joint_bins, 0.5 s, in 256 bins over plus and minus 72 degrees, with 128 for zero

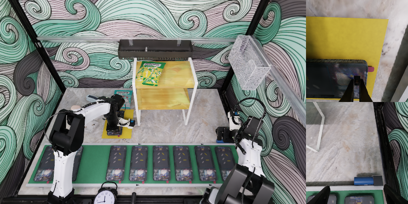R joints -32 75 46 -24 -22 -25, 314 -433 142, 69 1 -72, 0 -100 -1, 90. L joints -21 126 95 -60 0 66, 381 147 29, -1 0 -100, -100 -3 1, 8. Camera -130 -60 887, 65 -1 -76, 0 -100 1

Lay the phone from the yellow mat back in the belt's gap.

128 128 128 128 128 128 247 128 127 129 126 128 128 65
